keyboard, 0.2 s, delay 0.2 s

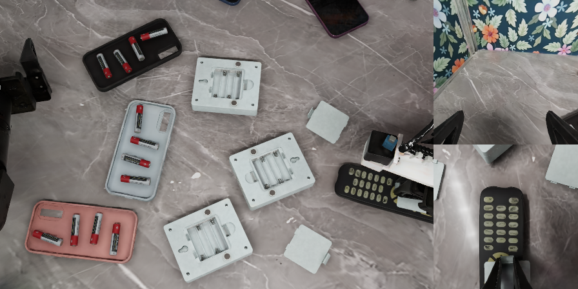R 235 687 194, -36 93 12, 30 0 95, 13. L -327 617 371, -16 24 96, 99 2 16, 95. Camera 723, -3 94 35, 100 3 0

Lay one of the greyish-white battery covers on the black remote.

R> x6
